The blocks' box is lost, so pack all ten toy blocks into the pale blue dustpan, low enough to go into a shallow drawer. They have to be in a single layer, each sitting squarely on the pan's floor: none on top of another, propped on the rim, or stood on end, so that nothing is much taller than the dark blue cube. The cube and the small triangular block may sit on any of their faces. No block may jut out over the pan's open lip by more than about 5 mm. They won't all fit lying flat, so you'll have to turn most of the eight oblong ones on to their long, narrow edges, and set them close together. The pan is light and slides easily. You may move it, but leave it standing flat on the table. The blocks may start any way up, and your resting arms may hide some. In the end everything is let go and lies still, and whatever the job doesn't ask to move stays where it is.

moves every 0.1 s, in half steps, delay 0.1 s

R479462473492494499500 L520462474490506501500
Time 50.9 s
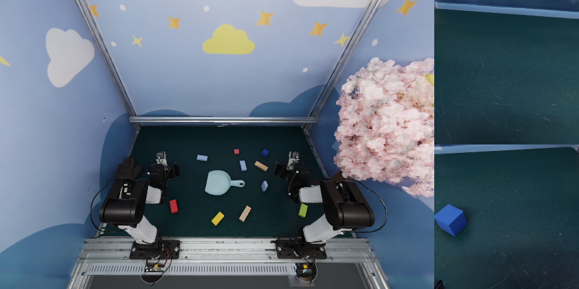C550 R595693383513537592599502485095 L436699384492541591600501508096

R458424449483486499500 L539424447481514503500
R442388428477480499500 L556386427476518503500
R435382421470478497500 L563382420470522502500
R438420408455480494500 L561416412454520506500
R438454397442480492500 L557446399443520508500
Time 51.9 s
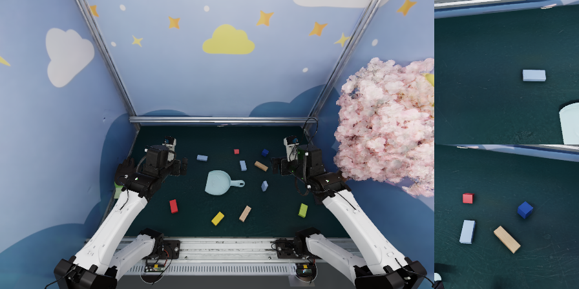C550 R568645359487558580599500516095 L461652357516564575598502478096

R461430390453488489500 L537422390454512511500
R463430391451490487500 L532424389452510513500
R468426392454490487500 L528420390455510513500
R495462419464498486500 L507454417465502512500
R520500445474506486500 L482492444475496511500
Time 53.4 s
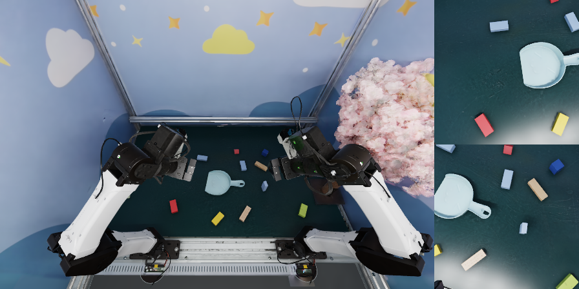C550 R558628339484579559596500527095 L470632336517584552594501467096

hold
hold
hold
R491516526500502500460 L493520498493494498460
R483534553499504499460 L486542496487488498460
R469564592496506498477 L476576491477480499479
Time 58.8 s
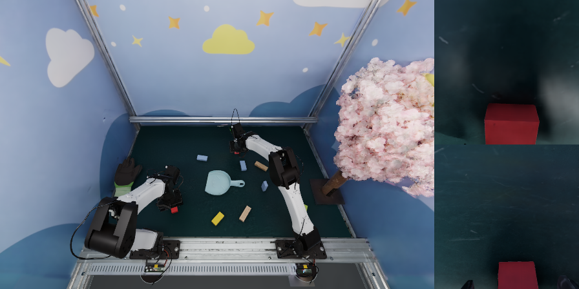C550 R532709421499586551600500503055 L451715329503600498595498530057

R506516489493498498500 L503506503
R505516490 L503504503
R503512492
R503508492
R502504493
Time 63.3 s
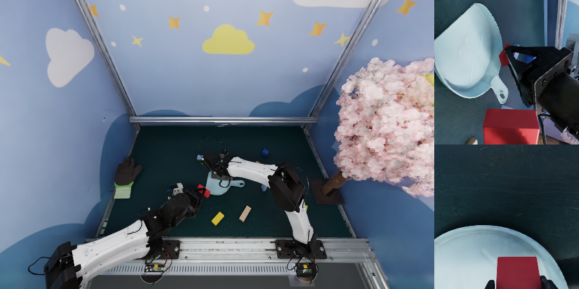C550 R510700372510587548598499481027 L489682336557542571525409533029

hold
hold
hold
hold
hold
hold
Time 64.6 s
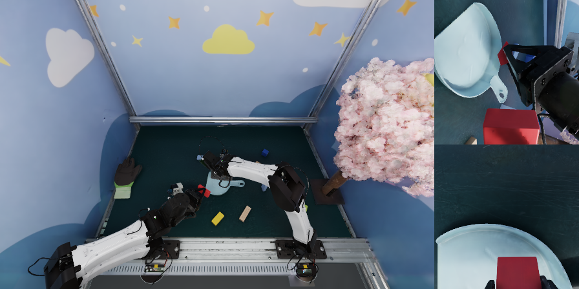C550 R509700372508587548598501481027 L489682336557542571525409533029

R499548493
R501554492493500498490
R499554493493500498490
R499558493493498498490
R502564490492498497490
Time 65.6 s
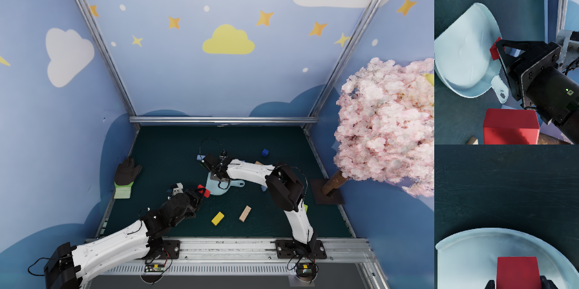C550 R509705372507587549598504481027 L489682336557542571526409533029

R505544490492498494490
R505544490492498494490
R505540490493498495490
R505526490495500497490
R502510496
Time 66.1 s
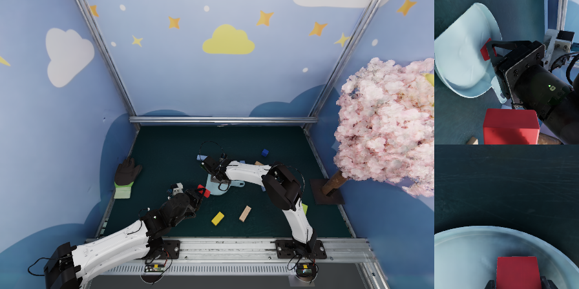C550 R510710371509588546598500481027 L489682336557542571526409533029

hold
hold
hold
R499498501501500501514
R499498501501500501511
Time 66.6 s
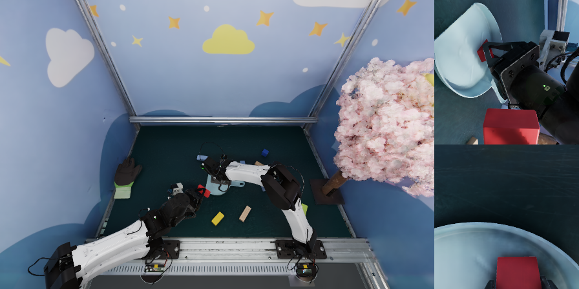C550 R509711371509588546598500481030 L489682336557542571526409533029

R499498501500500500508
hold
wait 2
R500492500
R500486500
R500476500
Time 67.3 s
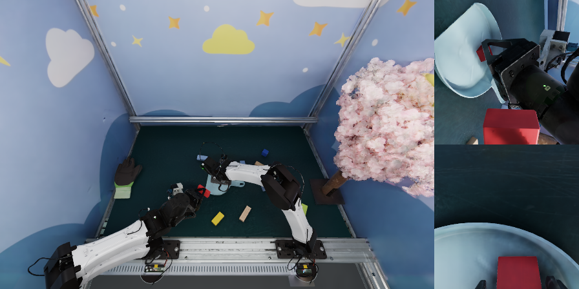C550 R509710371509589546598500481038 L489682336557542571526409533029

R499468501
R500452500
R499436501
R500420500
R500408500
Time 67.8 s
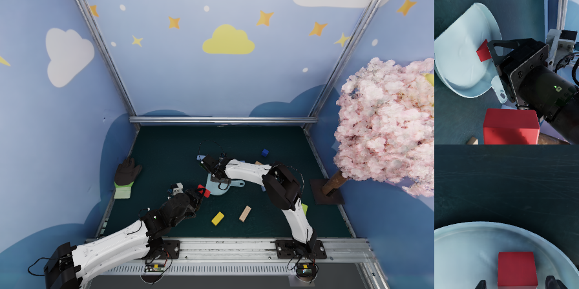C550 R509706371510589545598498481038 L489682336557542571526409533029

R529414515501488504517
R556422530500476503517
R597432553497458500510
R626442573496444498500
R632452580495432497500
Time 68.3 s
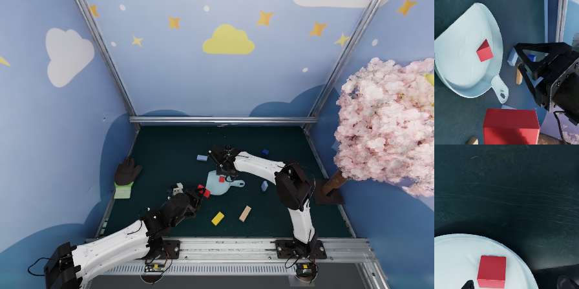C550 R522696379506591542600497492055 L489682336557542571526409533029

R623456581496422498500
R611464578496414498500
R607470573496410498500
R607470576497408500500 L534498499
R607482579496408498500 L565494498
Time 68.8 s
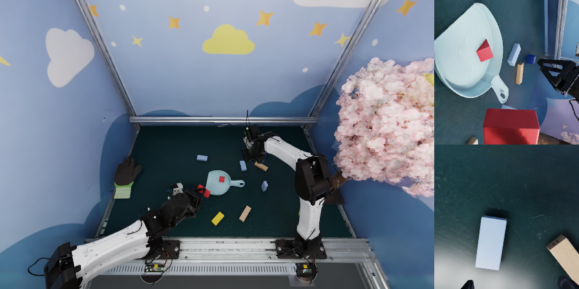C550 R551691397492593536595496530055 L489682336556542571526409533029

R609508572492408497500 L615498500
R611524562486408493500 L646494505503496492490
R588524542486418496500 L633490511507490486490
R566518527489430499500 L608486514507488481490
R526508496489450502500 L561470515509488476490
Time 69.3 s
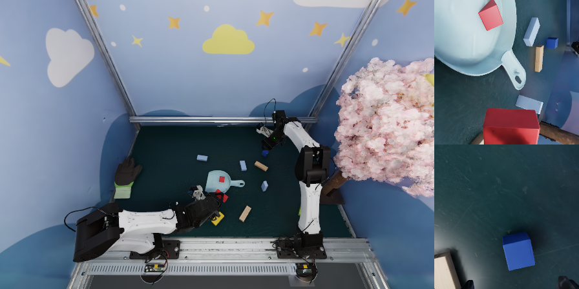C550 R575695416483595527575494566055 L512690334555549567535413535029

R498498483491466505500 L531472510507490481490
R482496476493478507500 L512478505504492486490
R483496483495486507500 L508486501503496492490
R484494490498490507500 L507492499500498494490
R485494495500492506500 L509492498
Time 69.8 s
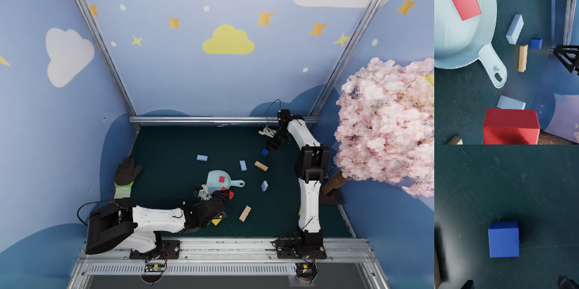C550 R576695414480596522566497575055 L515687336556543571528410533029

R486494496500496506500 L507494499
R490494498 L506496498
R494496500
hold
hold
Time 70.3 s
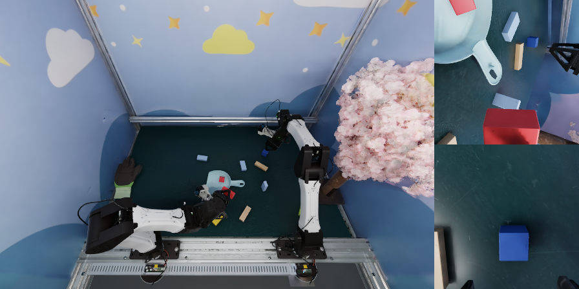C550 R574695413477595520564499577055 L516686336556542571526409533029

R501496501
R501496501
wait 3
R500520500500500497500
R497542500
R496560501
R493564504
R494552511
R496548511
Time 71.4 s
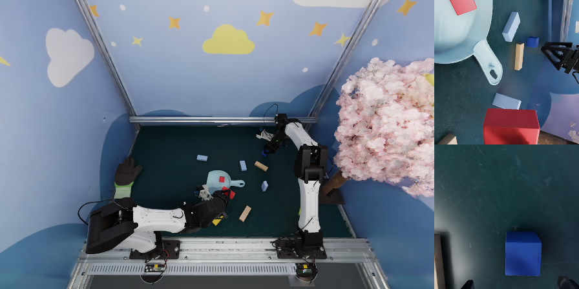C550 R573702412477595519563500577055 L516686336556542571526409533029

R499546508
R501544504
R504538502
R503536497495502497500
R503534495495502497500
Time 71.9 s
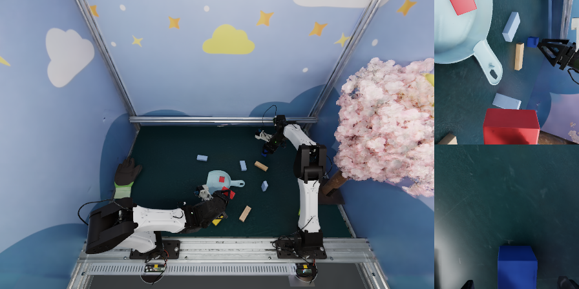C550 R572704414476595522563497578055 L516686336556542571526409533029

R503532495495502497500
R503528495495502497500
R505528493495502497500
R503526492495502497500
R503520495
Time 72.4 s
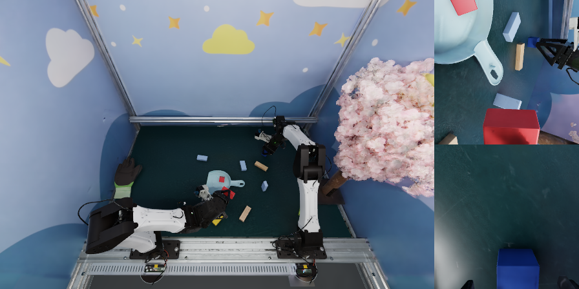C550 R573707414477595521563499577055 L516686336556543571526410534029

R503508497
hold
hold
hold
hold
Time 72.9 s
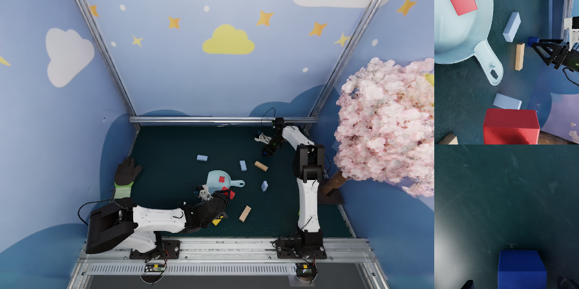C550 R573709413478596520564499577055 L516686336556543571526410534029

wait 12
R499496501500500500465
R499496501500500500465
R500496503500500500480
R500496503503500500491
R500496503503500500491
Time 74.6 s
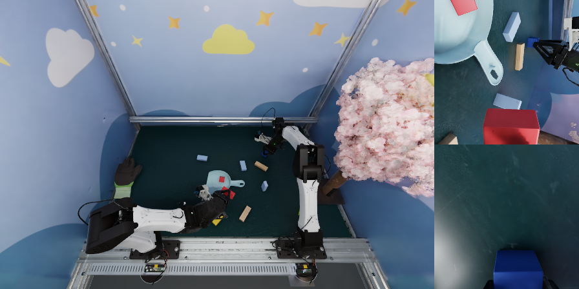C550 R573709413478596520564499577029 L516686336556543571526410534029

R500496503501500499492
R501476499
R504454496
R507420496
R512394495
R481406479503494500490
R450428459500490500490
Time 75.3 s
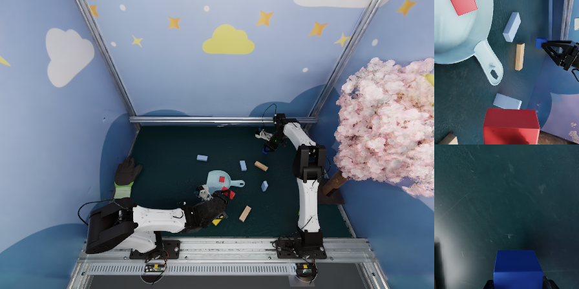C550 R573699414478595521564498577029 L516686336556543571526410534029

R409448433497482500490
R373460423497476500490
R355468417499474501490
R357470423501474501490
R365472429503478500490
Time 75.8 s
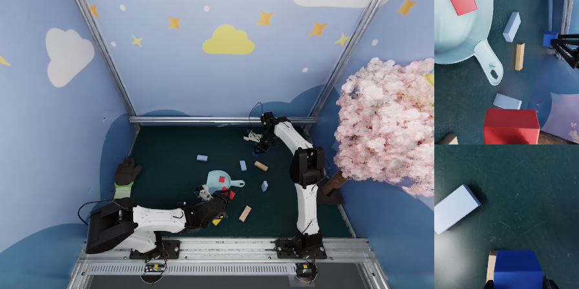C550 R548692398475596514549500587029 L516686336556543571526410534029

R369476434506480500490
R369482434506480500490
R367486431504480502490
R367490434504480502490
R368494435504480502490
